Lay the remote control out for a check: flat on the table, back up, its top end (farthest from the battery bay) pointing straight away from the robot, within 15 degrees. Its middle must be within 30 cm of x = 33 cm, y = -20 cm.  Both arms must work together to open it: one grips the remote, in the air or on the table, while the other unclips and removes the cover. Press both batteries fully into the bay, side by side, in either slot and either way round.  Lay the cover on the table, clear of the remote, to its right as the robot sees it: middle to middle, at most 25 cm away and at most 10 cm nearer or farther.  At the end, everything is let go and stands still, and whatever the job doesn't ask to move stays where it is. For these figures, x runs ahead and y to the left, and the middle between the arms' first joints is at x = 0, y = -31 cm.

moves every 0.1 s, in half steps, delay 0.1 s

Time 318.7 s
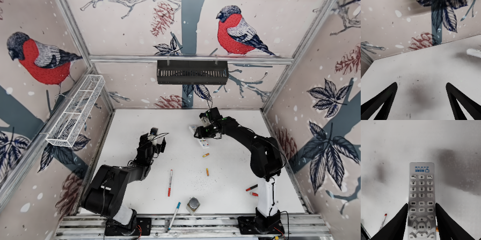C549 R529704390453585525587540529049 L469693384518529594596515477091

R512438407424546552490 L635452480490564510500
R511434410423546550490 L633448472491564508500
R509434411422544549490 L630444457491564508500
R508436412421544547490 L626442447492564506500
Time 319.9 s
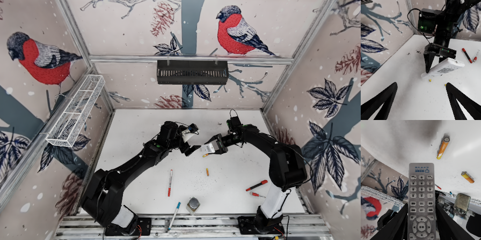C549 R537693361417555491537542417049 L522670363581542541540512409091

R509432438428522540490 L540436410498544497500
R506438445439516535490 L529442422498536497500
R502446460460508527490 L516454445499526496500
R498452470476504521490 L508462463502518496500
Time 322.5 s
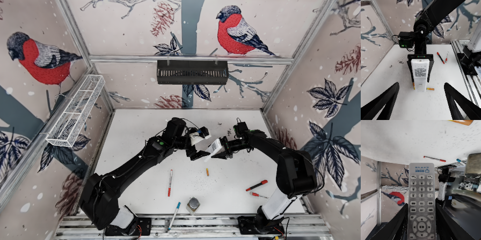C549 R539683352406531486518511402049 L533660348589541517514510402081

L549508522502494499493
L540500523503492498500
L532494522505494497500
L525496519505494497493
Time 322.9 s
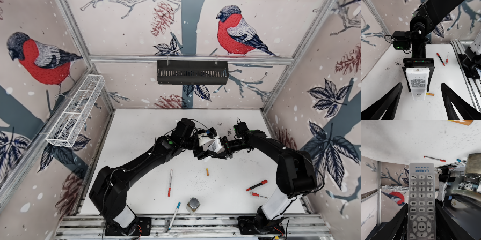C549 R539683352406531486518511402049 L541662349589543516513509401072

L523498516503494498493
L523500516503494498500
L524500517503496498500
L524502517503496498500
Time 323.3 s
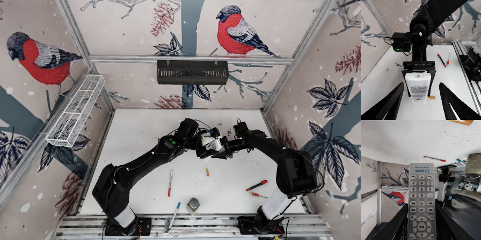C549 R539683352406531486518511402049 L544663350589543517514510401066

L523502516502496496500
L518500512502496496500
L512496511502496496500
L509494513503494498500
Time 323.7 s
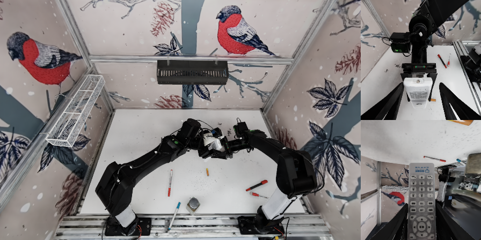C549 R539683352406531486518511402049 L546664350589543517514510401066

L508496512503496498500
L508496512
L508498512
L507498510
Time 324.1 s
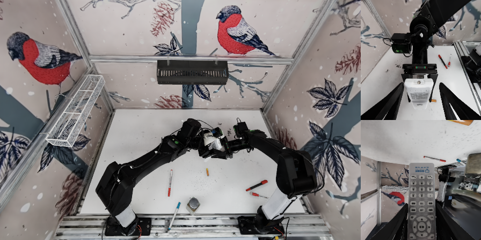C549 R539683352406531486518511402049 L546663351589542518515510402066

L505496507
L502496503
hold
hold
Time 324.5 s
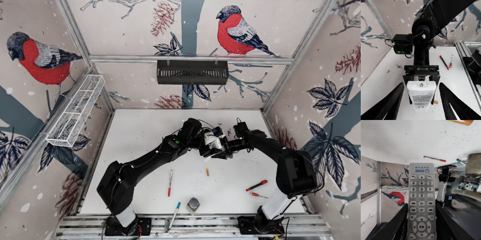C549 R539683352406531486518511402049 L547663352589541519516511402066

hold
hold
L499502498498500501460
L499502498498500501460
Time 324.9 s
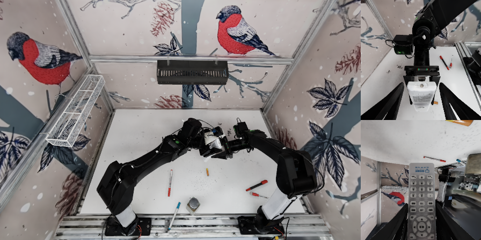C549 R539683352406531486518510402049 L547663352589541519516511402057

L499502498500500500460
L498502501500500500460
L498502501500500500460
hold
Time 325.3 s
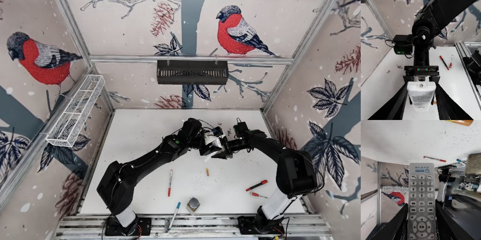C549 R539683352406531486518510402049 L547663352589541519516511402049

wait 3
R500500500500498500529
R500500500500498500529
R499500498500500500526
R500508493
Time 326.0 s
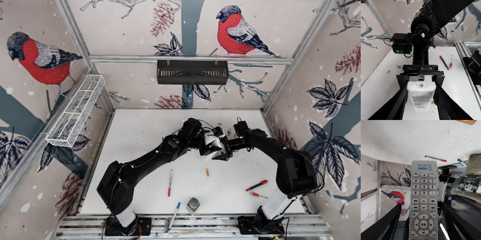C549 R539682353406531486519513403076 L547663352589541519516511402049

R502510492494500499500
R502510492494500499500
R500510493
R513514498
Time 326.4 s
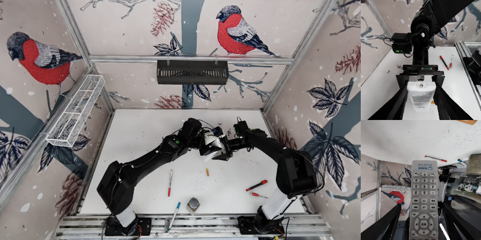C549 R539682353406531486519512403077 L547663352589541519516511402049

R527518504496500498500
R551524511501498497500 L497512507491494504490
R568526514505496497500 L494522516482488510490
R556524500527482496505 L485546535463474520490
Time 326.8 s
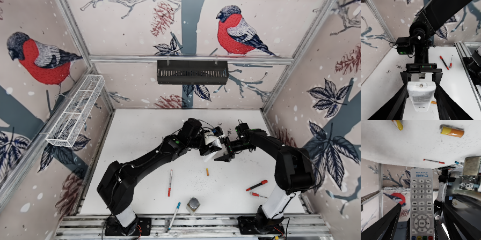C549 R544686354406532486517509402077 L547664352589542519516510402049

R537526480544470494505 L476562550447462529490
R502526460562456491500 L462570558437450536490
R478526454575448490500 L445580557432444539490
R465530456583444489500 L431588545428438544490
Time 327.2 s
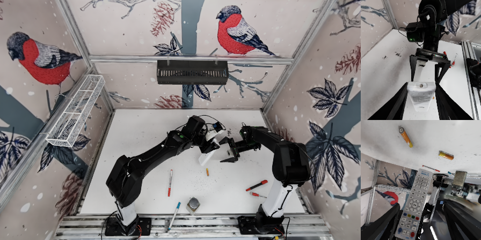C549 R550691353409537483528527408082 L545672359580557521532491406049

R461532457585442490500 L423594536427436545490
R465528466589442492500 L414596523429434549490
R467522474593442494500 L405600514430432550490
R469522480594442496500 L396602504432432554490
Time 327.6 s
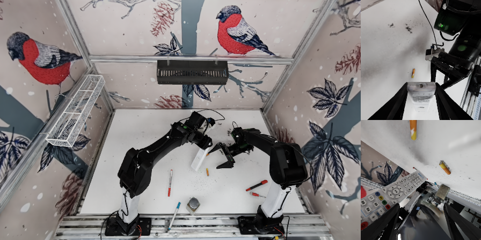C549 R543697345417548473553555435082 L537685367560577521561472426049

R469522480594442499500 L388604496435430554490
R468520485594440499500 L382602487438430557490
R468518488593440502500 L376598478440428561490
R468516493593440502500 L373586471444430563490
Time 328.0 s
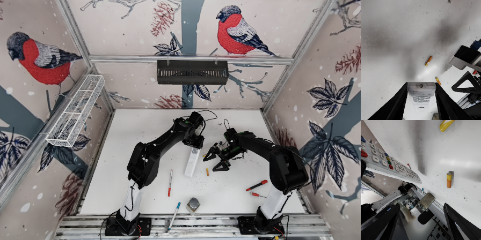C549 R538702341425559471566572478082 L524700369535593511587473458049

R468514493593440504500 L372576462446432566490
R466510497593438504500 L384554458455444558490
R464508500594438506500 L400536457462454550490
R463504503594438506500 L426528459472470536490
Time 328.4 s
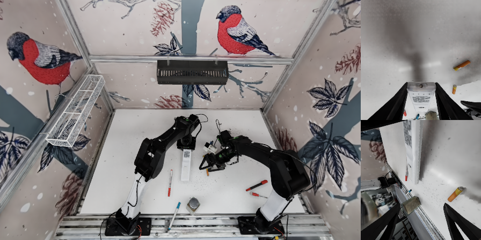C549 R533706337432569474564573526082 L511712369511599499599489490049

R463502503592438507500 L448528463479482526490
R462496504593438509500 L462532466482490520490
R458492507593438509500 L465540466484494519490
R457488508593438509500 L467544467482496517490
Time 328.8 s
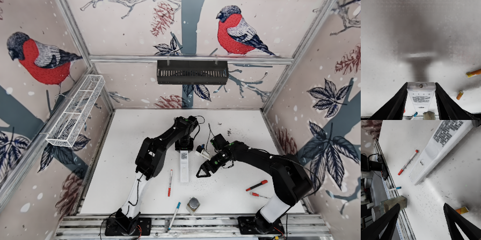C549 R528708333437576481546556569082 L508715368505600495600495499049

R455484509593438509500 L469544468484498516490
R451480510592438510500 L471540472486498515490
R446478510592440510500 L471542472486498515490
R428490515574454510500 L470538474486498515490
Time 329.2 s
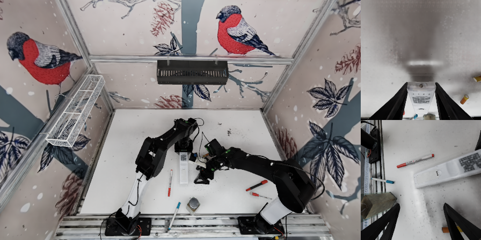C549 R521709331440579490517526595082 L507719367503600494600497500049

R409504519560468510500 L470538474486498515490
R409512523540484509500 L470540474486498515490
R418520525526494506500 L470540474486498515490
R442500532520500508500 L471540476487498513490
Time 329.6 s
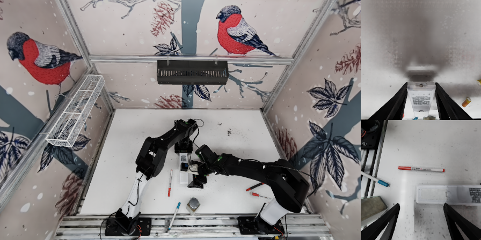C549 R511714328440580495498505600082 L507720367503600494600497500049

R454476536520504511500 L471542476486498515490
R465466534518504512500 L471540476486498515490
R470468528515504511500 L470534474487500516490
R473470524512502511500 L470530474489498515490
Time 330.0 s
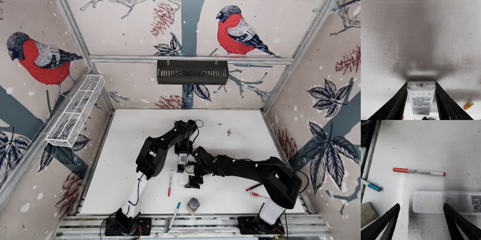C549 R508716330440580497497501600082 L507722367504600493600497500049

R474472523511502509500 L470528474489498515490
R476474519510502508500 L470526474489498515490
R485482513506502505500 L470524474489500515490
R495492506 L470524474487500513490
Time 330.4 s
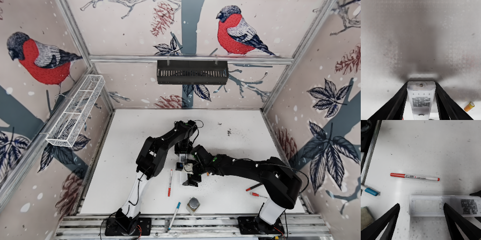C549 R505713332437578501498496600082 L507723367504600493600496500049

L474522476487500513490
L474522476489500512490
L474522476489500512490
L473522478489500512490
L474522476489500512490
L475522478489500512490
L474522476489500512490
L474522476489500512490
L474522476489500512490
L474522476489500512490
L474516476489500512490
L474508476489500512490
L475508478489500512490
L474510476489500512490
L474510476489500512490
L474510476489500512490
L475510478489500512490
L474510476489500512490
L474510476489500512490
L474510476489500512490
L475510478489500512490
L474510476489500512490
L475510478489500512490
L473510478489500512490
L474510476489500512490
R502510503 L474510476489500512490
R503518508500502500500 L474510476489500512490
R503524508 L475510478489500512490
R504528509500504500500 L474510476489500512490
R505536507 L475508478489500512490
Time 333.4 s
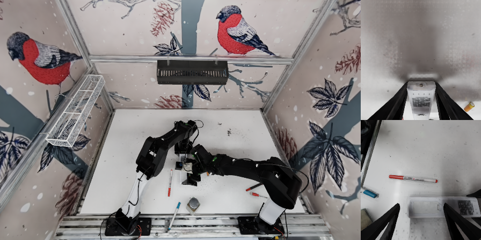C549 R505712333436577503498495600082 L507723367504600493600496500049

R507544503 L474510476489500512490
R510552500 L475510478489500512490
R513556498497504495500 L474510476489500512490
R512550497497504495500 L474510476489500512490
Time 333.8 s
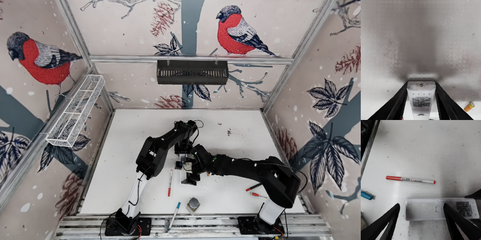C549 R504713334435576504499494600082 L507723367504600493600496500049

R511542498497502495500 L475510478489500512490
R509536499 L474510476489500512490
R509534499497502495500 L475510478489500512490
R509532499 L474510476489500512490
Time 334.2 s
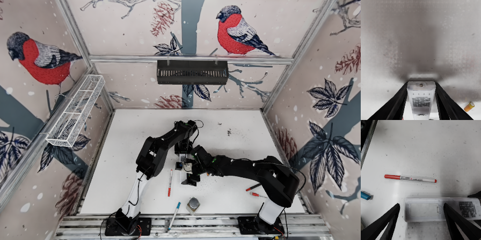C549 R504715334435576504499494600082 L507723367504600493600496500049

R509532499 L475510478489500512490
R511530498 L475510478489500512490
R511522498 L474510476489500512490
R504508499 L475510478489500512490
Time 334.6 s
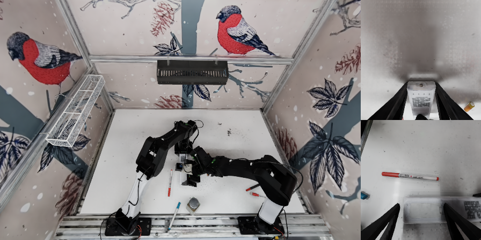C549 R505718334437577503499496600082 L507723367504600493600496500049

L475510478489500512490
L474510476489500512490
L475510478489500512490
L474510476489500512490
L475510478489500512490
R502502499500500500479 L474510476489500512490
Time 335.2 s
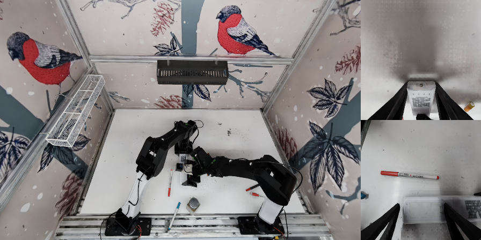C549 R505719334437577503500495600082 L507723367504600493600496500049

R502502499500500500478 L474510476489500512490
R501502497498500501485 L475510478489500512490
R502502496497500499486 L475510478489500512490
R502502496497500499485 L475510478489500512490
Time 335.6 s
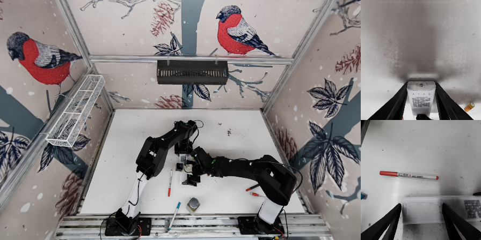C549 R505719334437577504500495600076 L507723367503600494600497501049

R502498496504500499490 L475508478489500512490
R502496496512500499490 L475508478489500512490
R502494496521500498490 L476508480489500512490
R504492499529502497490 L476508480489500512490
R503490498535502495490 L476508480489500512490
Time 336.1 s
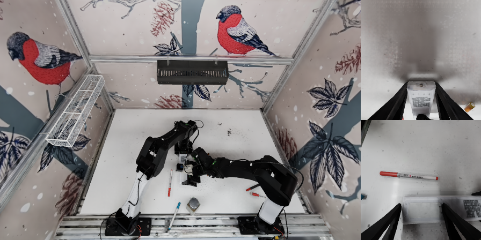C549 R505718334435576506500492600076 L506723367503600493600497500049

R506490498537502494490 L478508481491498511490
R508492502534500493490 L479508483490498510490
R508494502529500492490 L480510485491498508490
R507496503522498493490 L480510485491498508490
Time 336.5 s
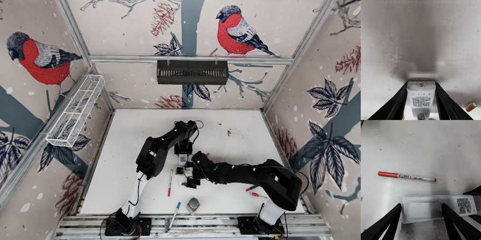C549 R505717333434574517502479598075 L506723366502600493600498500049

R508498504516498491490 L481508484491498508490
R508500504512498492490 L483508485491498508490
R508500504512498492490 L483508485491498508490
R508500504512498492490 L483508485491500508490
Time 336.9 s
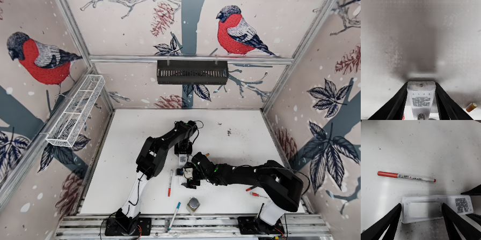C549 R505717333434573519501476597075 L506723366502600493600498500049

R508500504512500492490 L483508485491500508490
R509502503508500494490 L483508485491500508490
R509502503507500495490 L483508485491500508490
R508504504 L483508485491500508490
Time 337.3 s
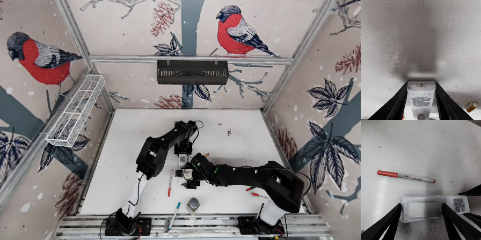C549 R505716333435573521500472596075 L506723366501600493600499501049

R507506503 L485508486493500507490
R506506501 L485508486493500507490
R506506501 L485508486492500506490
R506508501 L485508486492500506490
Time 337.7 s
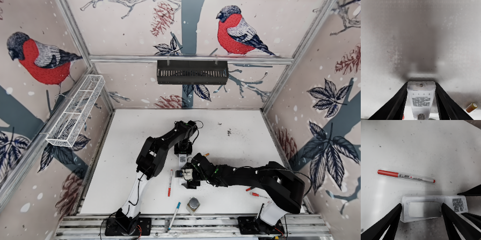C549 R505716333435573522499471596074 L506723366501600492600499501049

R506508501 L485508486492502506490
R506508501498502497516 L485508486492502506490
R506508501498502497516 L485508486492502506490
R506508501496502498513 L485508486492502506490
R487492499496500508500 L489510488493502505490
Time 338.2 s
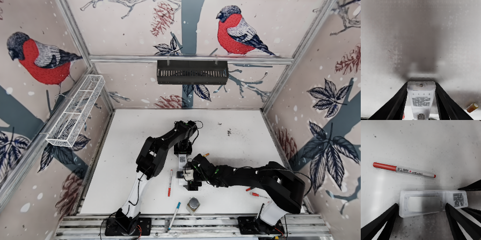C549 R508718334440577524499469595088 L505723365500600491600501502049

R474480498495498513500 L494510492
R473478496497496514500 L498510494
R474460498496500512500 L498510494
R476440500495502511500 L498510494
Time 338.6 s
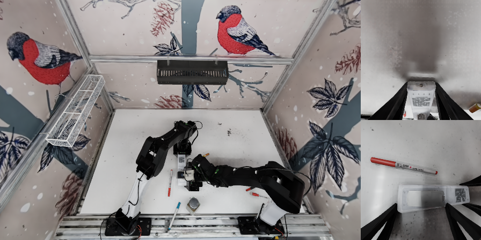C549 R509719334441577524499470595089 L504723365498600490600502502049

R477446506489522505500 L499510496
R481454511485542503500 L501510497
R484466516483564500500 L502510496
R489480520483582497500 L503510498
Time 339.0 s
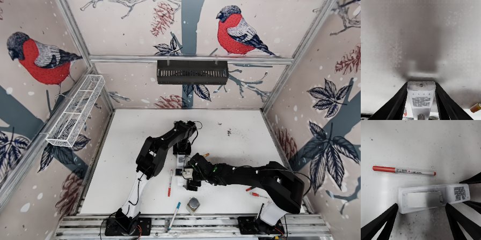C549 R507717333445580524509477597089 L503723364498599490600502501049

R498492521485594496494 L503510498
R509506520487602495494 L503510498
R517506522493606497493 L505510497
R521500531502610499500 L505510497
